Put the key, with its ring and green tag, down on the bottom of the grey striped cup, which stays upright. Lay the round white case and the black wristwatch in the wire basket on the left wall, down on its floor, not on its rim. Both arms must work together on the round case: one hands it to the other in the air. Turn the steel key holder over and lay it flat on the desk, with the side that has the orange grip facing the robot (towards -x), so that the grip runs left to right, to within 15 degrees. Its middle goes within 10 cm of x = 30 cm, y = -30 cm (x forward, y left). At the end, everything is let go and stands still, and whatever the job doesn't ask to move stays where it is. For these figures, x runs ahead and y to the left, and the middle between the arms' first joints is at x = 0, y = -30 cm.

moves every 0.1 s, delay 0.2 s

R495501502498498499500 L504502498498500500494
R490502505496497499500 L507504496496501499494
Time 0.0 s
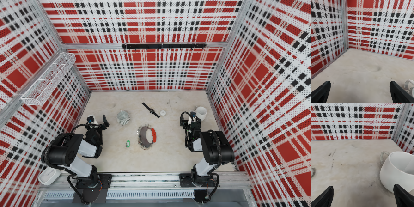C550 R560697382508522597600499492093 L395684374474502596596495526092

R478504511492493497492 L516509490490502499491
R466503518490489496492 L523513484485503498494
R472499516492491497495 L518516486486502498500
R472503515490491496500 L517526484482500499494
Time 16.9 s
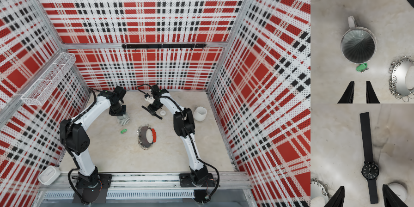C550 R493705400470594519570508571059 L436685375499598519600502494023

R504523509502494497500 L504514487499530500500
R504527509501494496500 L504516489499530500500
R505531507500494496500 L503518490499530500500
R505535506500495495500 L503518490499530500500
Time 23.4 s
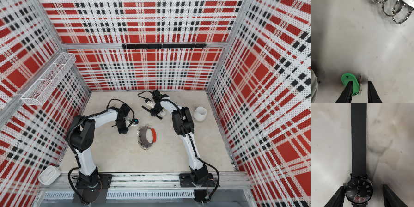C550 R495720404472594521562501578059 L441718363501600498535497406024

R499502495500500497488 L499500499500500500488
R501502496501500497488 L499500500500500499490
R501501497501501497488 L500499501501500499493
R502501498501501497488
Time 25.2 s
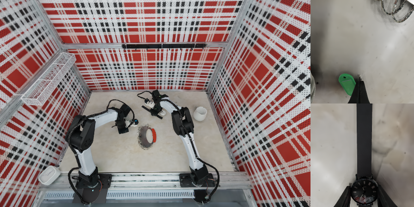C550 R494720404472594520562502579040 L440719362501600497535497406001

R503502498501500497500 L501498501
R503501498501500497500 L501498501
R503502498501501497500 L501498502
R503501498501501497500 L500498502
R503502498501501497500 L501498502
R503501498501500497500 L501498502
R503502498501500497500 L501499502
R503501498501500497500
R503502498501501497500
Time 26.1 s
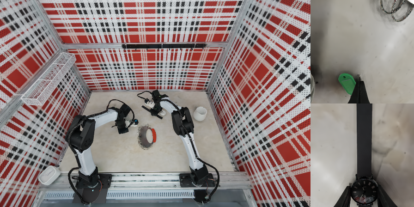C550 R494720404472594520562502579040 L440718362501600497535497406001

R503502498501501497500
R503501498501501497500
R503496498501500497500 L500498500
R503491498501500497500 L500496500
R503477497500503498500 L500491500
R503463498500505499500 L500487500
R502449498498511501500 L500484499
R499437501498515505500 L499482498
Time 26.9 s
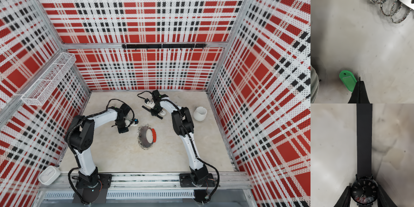C550 R496719402475595518563502577040 L441716363501600499535498406001

R497445502499513506500 L498487496
R499447498497516507500 L498486495498498500500
R500449493494520508500 L498484495498496500500
R498444489493524510500 L499478496499493499500
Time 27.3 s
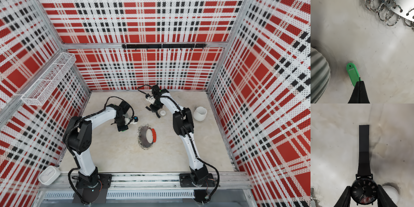C550 R496705402476595518574506567040 L441710364502600499535499406001

R496442485493526512500 L499473497499490499500
R492448474492527512500 L499471500499488498500
R488449466492527513500 L498472503499487498500
R485443462495527513500 L496474508498486498500
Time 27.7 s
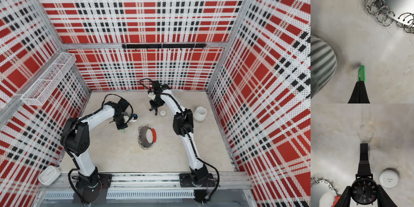C550 R496698399476596515587514548040 L441702364503600502540500409001

R479436459497527515500 L493474513498485498500
R480442472501520514500 L494484509497488499500
R482446473501520514500 L494489510496488499500
R483450472500522513500 L494493511493488499500
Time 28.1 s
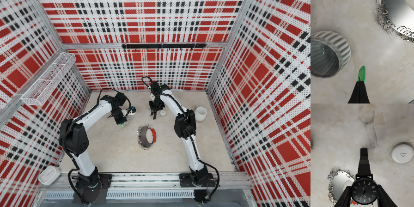C550 R493689386475596512595522522040 L440689370506600508552503414001

R486457478501518511500 L495498510494490499500
R483450475502519512500 L495497515495489499500
R482448471501521513500 L495498516494488499500
R486453476502517512500 L496501515494490499500
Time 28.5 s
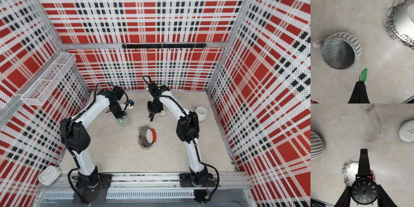C550 R490686380474596511596526504040 L439684374507599508558502419001

R486452476502518513500 L494505518495490499500
R487454476502518512500 L494509516494490499500
R487456476501518512500 L495510519495490499500
R486456478502516512500 L495511519495491499500
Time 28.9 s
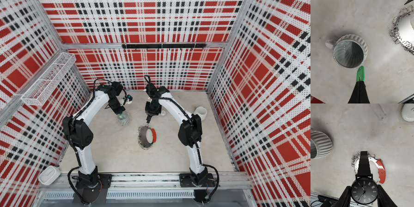C550 R488680372472595512594530485040 L438680380508599508565501424001

R489458481503514511500 L496513515495492499500
R492462484503512510500 L497513513495493499500
R493464486504510509500 L497514510495494500500
R494465488504508509500 L497514509495495500500
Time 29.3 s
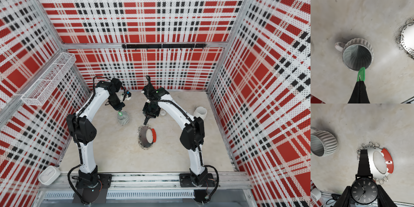C550 R484676366470595513590533471040 L437679386509599509570501428001

R495466489505506508500 L498515507496495500500
R496466490505505508500 L497515508496495500500
R496466489505505508500 L497515508496495500500
R496466488505505508500 L497515510496495499500
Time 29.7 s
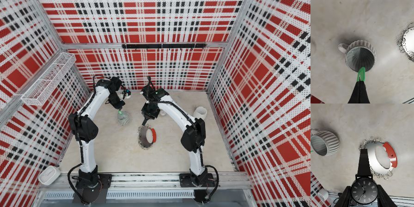C550 R483674364469594513587534464040 L436679389509599509572500430001

R497468490506504507500 L497515508496496500500
R497469492506502507500 L498515505495497500500
R498471495507501507500 L499515503495497500500
R499471496507501506500 L499516502496497500500
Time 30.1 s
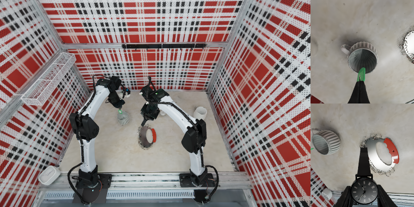C550 R482673362468594513585534460040 L436679390509599510573500432001

R499471497507500506500 L499516502496497500500
R498470498507500507500 L499516502496498500500
R498472498507500506500 L499516502496498500500
R498478499506500505500 L499513502497499500500
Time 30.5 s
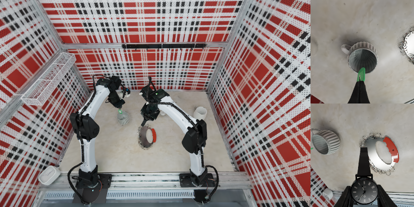C550 R482670361467593515584536460040 L436680391509599508574499433001

R497487501504500503500 L500507501
R497495503
R498500504
R498501503
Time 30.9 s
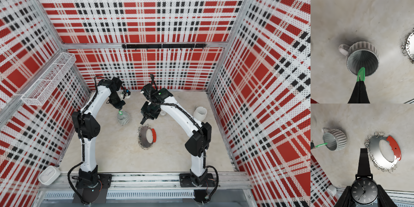C550 R482665360464591518583541462040 L435683391508599506575498433001

R499503502
R499503501
R499504501
R499504501
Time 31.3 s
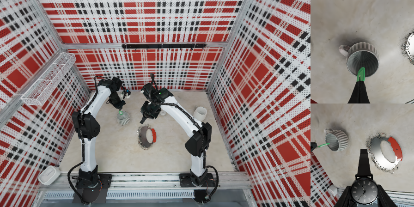C550 R482665361463591520583541462040 L435683391509599506575498433001

R499504501
R499504501
R499503500
hold
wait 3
